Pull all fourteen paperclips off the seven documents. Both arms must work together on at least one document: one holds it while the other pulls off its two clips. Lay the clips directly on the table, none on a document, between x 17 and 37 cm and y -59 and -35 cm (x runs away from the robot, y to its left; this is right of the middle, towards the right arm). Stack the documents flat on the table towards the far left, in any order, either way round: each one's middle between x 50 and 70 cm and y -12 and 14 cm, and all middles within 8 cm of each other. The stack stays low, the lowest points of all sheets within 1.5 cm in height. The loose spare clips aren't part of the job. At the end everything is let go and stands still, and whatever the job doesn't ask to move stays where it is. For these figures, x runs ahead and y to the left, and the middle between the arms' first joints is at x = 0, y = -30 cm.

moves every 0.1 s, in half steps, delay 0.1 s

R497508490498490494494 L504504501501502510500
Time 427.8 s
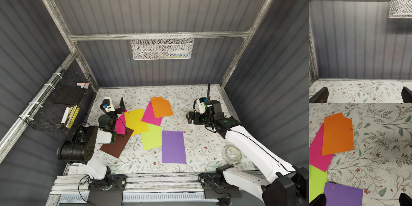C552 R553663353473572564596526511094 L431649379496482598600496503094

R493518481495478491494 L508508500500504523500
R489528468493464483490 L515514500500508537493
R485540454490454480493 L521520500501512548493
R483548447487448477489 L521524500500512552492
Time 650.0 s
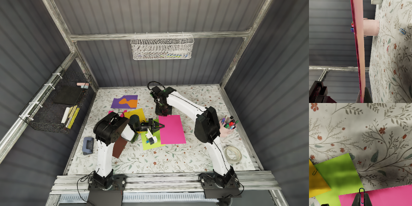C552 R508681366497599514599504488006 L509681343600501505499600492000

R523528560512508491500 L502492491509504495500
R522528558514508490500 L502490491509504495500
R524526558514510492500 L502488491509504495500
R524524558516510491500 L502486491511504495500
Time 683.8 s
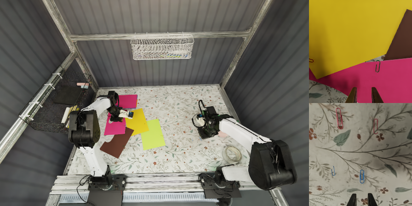C552 R570693333495599513597501526016 L434695363514599508493509401020

L512520461485504498500
L512522461485504498500
L513522465485504498500
L514520467487504497500
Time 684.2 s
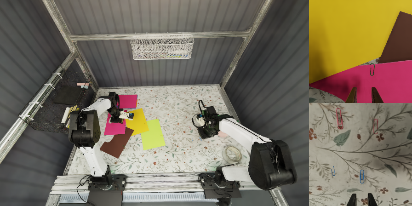C552 R570693333495599513597501526016 L435696361514599505493506400020

L513516472489504499500
L512512474489504499500
L511508478491504498500
L509506481491504498500
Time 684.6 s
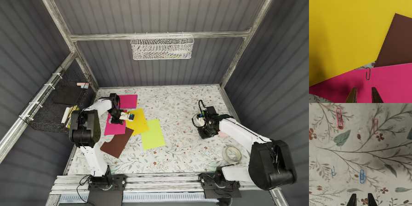C552 R570693333495599513597501526016 L435698360514599504492505400020

L509506481491504498500
L509506481491504498500
L507506481491502498500
L505504482493502498500
L504504484493500498500
L503502489
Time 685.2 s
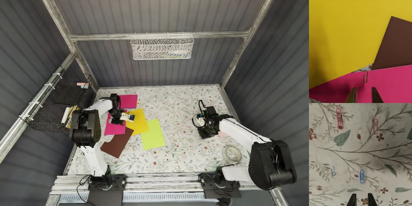C552 R570693333495599513597501526016 L436699358514599501491503400020

L503500495
hold
hold
hold
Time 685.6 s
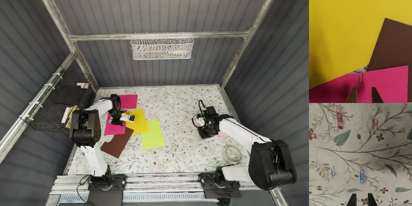C552 R570693333495599513597501526016 L436699357514599499491501400020

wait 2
L501510504502504499500
L500520506502506499500
L500520506502506501500
L500514508502506501500
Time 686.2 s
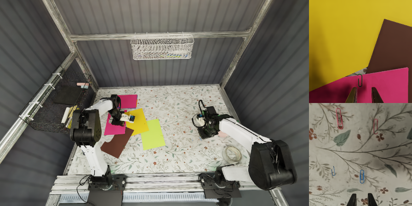C552 R570693333495599513597501526016 L436700357515599498490500400020

L501504510504504501500
L499502511506502500500
L499504511506502500500
L499508511
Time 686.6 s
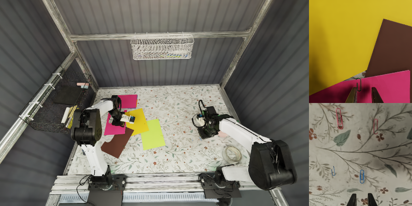C552 R570693333495599513597501526016 L437702357515599497489499401020

L498508509
L500510506
L499510504
L499512502
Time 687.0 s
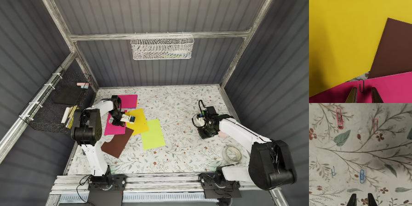C552 R570693333495599513597501526016 L437702357515599499488501401020

L499512504
L499514504
L499514504
L499518504
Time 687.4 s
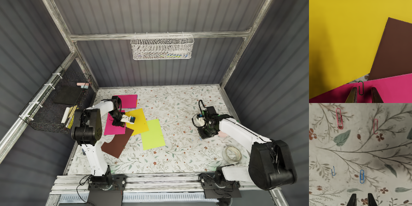C552 R570693333495599513597501526016 L437703357515599499488500401020

L499522504
L499522504
L499522504
L499522504
L499522504
L499522504
L499522504
L499522504
L499522504
L499522504
L499522504
L499522504
L499522504
L499522504
L499522504
L499522504
L500522506
L500522506499500502500
L500522506499500502495
L500522506501500502495
L499522504501500502493
L499522502499500502494
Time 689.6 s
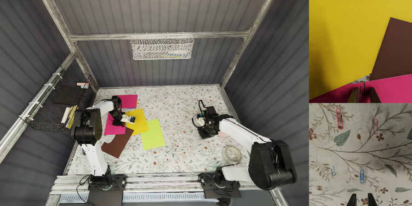C552 R570693333495599513597501526016 L437703358515599499488501401015

L499522502498500501495
L498522501
L498522501
L498522499
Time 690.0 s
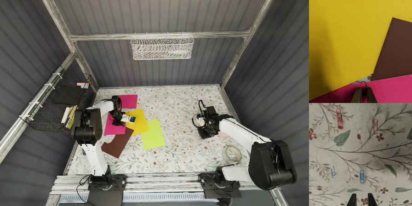C552 R570693333495599513597501526016 L437703358515599500488501401009

L498522501
L498520501499500502495
L498520501501500502495
L498520501501500502495
L498520501501500502495
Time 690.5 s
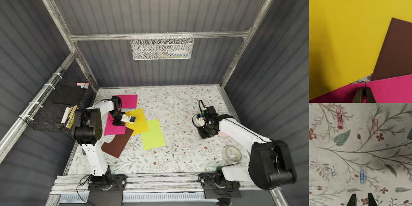C552 R570693333495599513597501526016 L437703358515599499488501401006

L498520501501500502495
L498520501501500502506
L498520501
L498520501
L498520501
L498520501
L498520501
L498520501
L498520501
L498520501
L498520501
L498506501
L498490501
L500464500
L502438499
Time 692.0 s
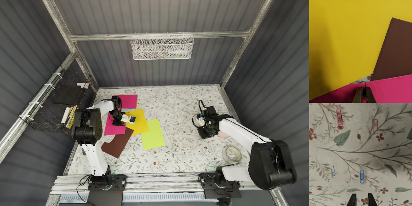C552 R570693333495599513597501526016 L437703358515599499488501401006

L515420496
L525408493
L549422482
L566438476
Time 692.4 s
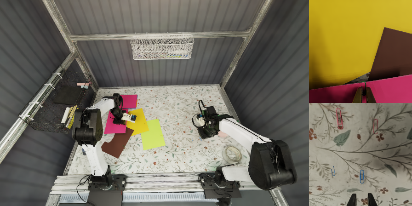C552 R570693333495599513597501526016 L440698358515599497486499401006

L550454480
L552468477502494501500
L557472474502494501500
L544472480504492501500
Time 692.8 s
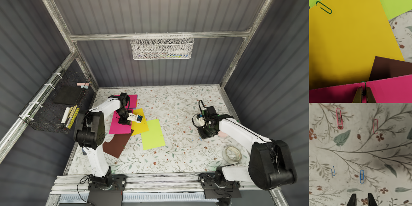C552 R570693333495599513597501526016 L451695354515599496484499401006

L557470482506494500500
L560468486508492500500
L548470493510492499500
L552474492510492499500
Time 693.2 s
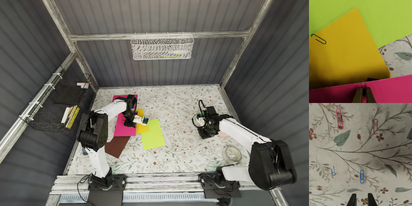C552 R570693333495599513597501526016 L460695350514599494483496401006

L550478494510492499500
L537476498512492499500
L528492503510492499500
L514504506510492499500
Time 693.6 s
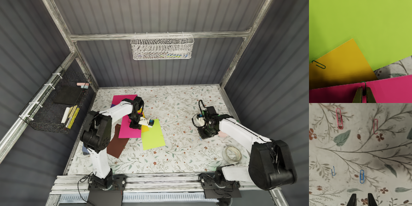C552 R570693333495599513597501526016 L469696347513599494483496402006

L507502511510492499500
L503506512510494499500
L502508514510496499500
L501510512508496500500
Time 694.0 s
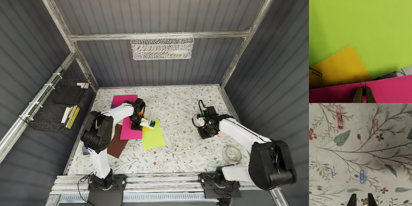C552 R570693333495599513597501526016 L470699346514599496485498401006

L501510512508496500500
L501506512506496500500
L501506510506496500500
L501506510506498500500
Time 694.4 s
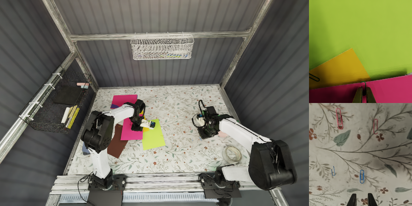C552 R570693333495599513597501526016 L470701347514599497485499401006

L500510508
L500508508
L498502509
L498496509
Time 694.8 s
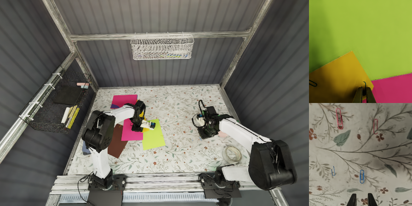C552 R570693333495599513597501526016 L470703347515599497485499401006

L498496509
L498496509
L498496509
L498496509
L498496509
L498496509
L498496509
L500496506
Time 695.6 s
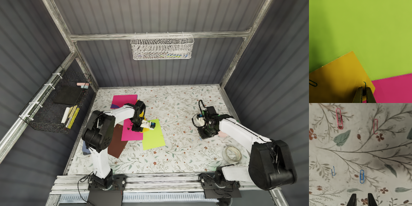C552 R570693333495599513597501526016 L470703347515599497486500401006

L500496506
L500496506
L499496504
L499496502
L499496502
hold
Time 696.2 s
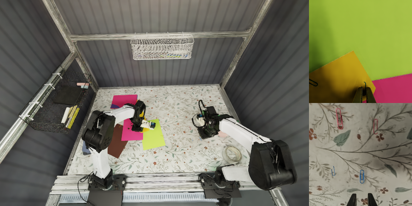C552 R570693333495599513597501526016 L470703347514599498486500401006

hold
hold
hold
L501498496
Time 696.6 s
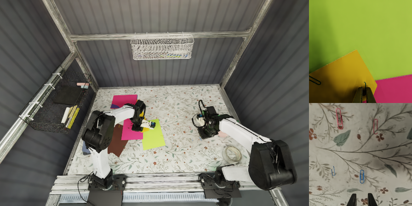C552 R570693333495599513597501526016 L470703348514599500486502401006

L501498496
L501498496
L501498496498500499514
L501498496498500499511
L501498496498500499507
L501498496
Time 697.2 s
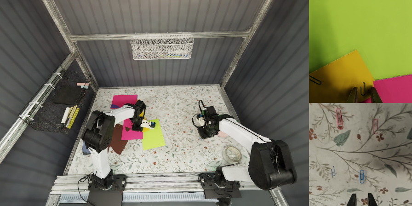C552 R570693333495599513597501526016 L470703348514599500486502401018

L501498496
L501498496
L501498496
L501498496
L502468493
L501440489
L503436495
R470500504500490500500 L490430509510498499500
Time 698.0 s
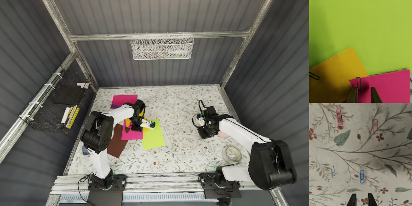C552 R570693333495599513597501526016 L470699347514599499486501401018

R441500510501480502500 L475438515516498500500
R437500511501478502500 L472452512515498502500
R429502513500478500500 L459462526521496502507
R425504514500478500500 L451478532524496506507
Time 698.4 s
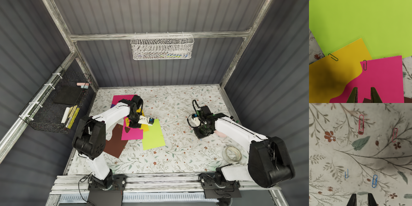C552 R563692334494599513594501535016 L469688349517598507487509401019

R411502516501474502500 L443486543529496507500
R435502514502482501500 L458490543526498505500
R436502516502482501500 L462484550530500504500
R430504515502480501500 L459482555534500503500
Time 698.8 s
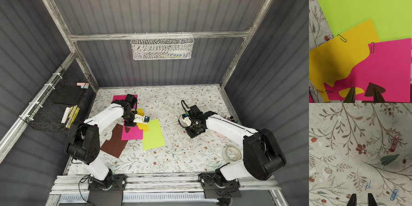C552 R551692336492599512588502547016 L461686352515597517490518402024

R412504518501472502500 L450478559538498504500
R431504515500478500500 L460480552532498504500
R431504515500478500500 L461478556535498505507
R428506511500476500500 L460478559536498505507
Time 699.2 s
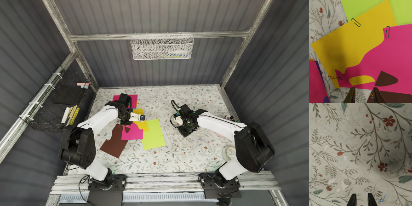C552 R539692338490599511582502557016 L455683356515595529491530405025

R414506511500470500500 L450476561538498504500
R435508505500476500500 L459476555534498503500
R435508505500476500500 L462472558536498505500
R431508506499474498500 L460472559538498504500
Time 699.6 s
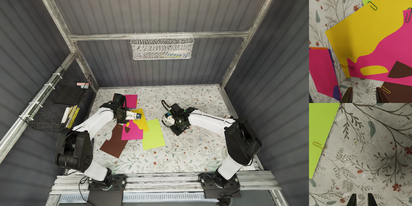C552 R527692340488599512575502566016 L449681361514590541493542410031

R411508510499468498500 L451468563540496503500
R431508504498472499500 L460470557534496503500
R436510501498472499500 L463466560536498505507
R435512499495472497500 L463466560538500504507
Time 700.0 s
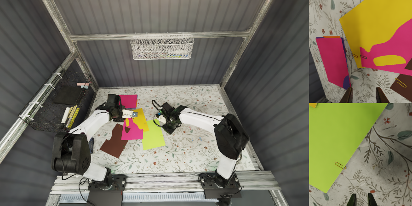C552 R515691343485598512566501575016 L443679366513584552494553416032

R418512502495466497500 L451464563542498503500
R433512498496472499500 L461466554536498503500
R436512495495472497500 L464460558540500502500
R434514495495470497500 L464456560542500501500
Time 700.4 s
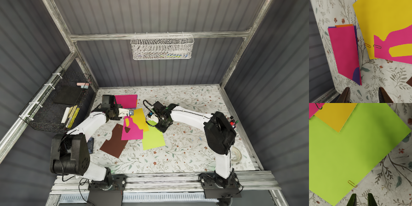C552 R503691345484598511556500583016 L436677372511577563495563423037

R417514498495466497500 L455454564544498500500
R434518493495470497500 L463458556538498502500
R437518490493470496500 L466456557540500502507
R437518490493468496500 L462458558542500501507
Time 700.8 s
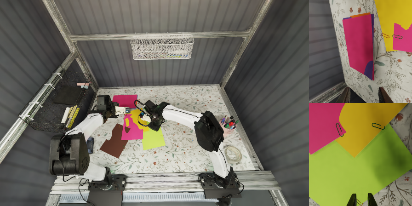C552 R491691347482598510544499590016 L430674377510568573496574432039

R422518496493466496500 L454458560544498500500
R439520488493470496500 L463464554536498503500
R450530483492472494500 L469470552534500503500
R464538481492476494500 L473478547530500502500
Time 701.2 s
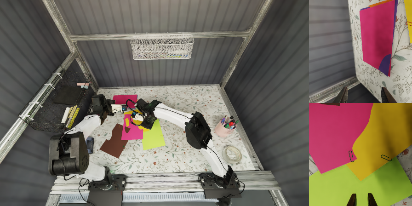C552 R479690350480597509532498595016 L424669383509556583498583444044

R463540485492476494500 L470482543528498503500
R467540486492480494500 L475484538523498502500
R473538485493482496500 L483486529519500501500
R481536482493484496500 L488490524515500502500
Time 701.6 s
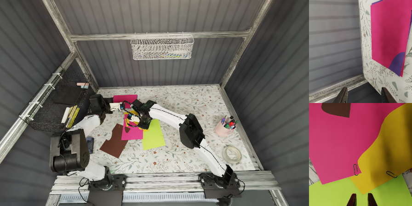C552 R473693350480598507524498597016 L421667387508548587498588452044

R485536481493486496500 L491494519511500501500
R483536484493488496500 L492500517509500502500
R483536484493488496500 L492502515507498502500
R483536484493488498500 L492502515507498502500
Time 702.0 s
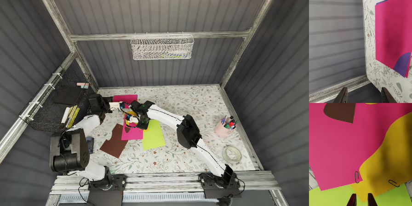C552 R471695351480598506520498598016 L421666388509546589498589454044

R485536483493488496500 L491502513505498503500
R491532482493490496500 L492498508
R491528482493492498500 L495496505
R497526480493492498500 L497496503
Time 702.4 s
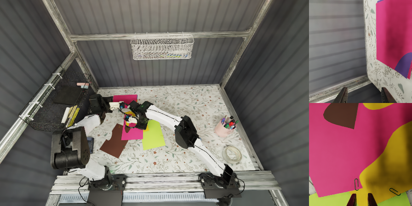C552 R469697351480598505518499598016 L420666389509544589497590456044

R497524480493494498500
R499526480493494496500
R499526480493494496500
R499524482495494495500
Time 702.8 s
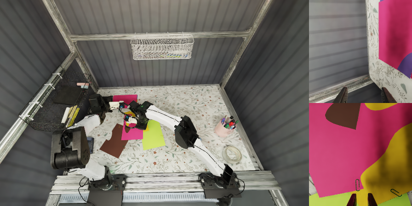C552 R469697350480598504517499599016 L420666390508543590497590457044

R501522487495496497500
R502514493
R504508499
hold
